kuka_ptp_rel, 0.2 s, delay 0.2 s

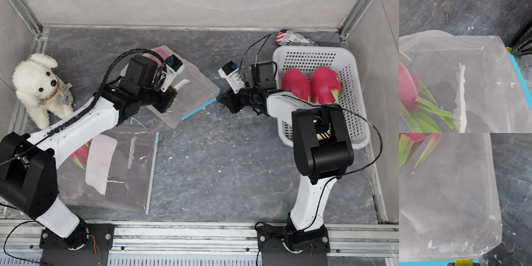R joints 13 116 67 -4 -36 -15, 439 -106 40, 34 68 -65, 69 -65 -31, 14. L joints -30 100 70 -17 7 10, 404 49 140, 53 -46 -71, -67 -74 -3, 2. Camera -49 -31 909, 38 0 -92, 1 -100 1

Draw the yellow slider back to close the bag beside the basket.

R: PTP_REL {A1 3.15, A2 -4.04, A3 -3.16, A4 1.57, A5 1.99, A6 3.27}
R: GRIP(12.5)
L: PTP_REL {A1 0.11, A2 0.15, A3 0.20, A4 -0.15, A5 0.48, A6 -0.21}
L: GRIP(0.0)
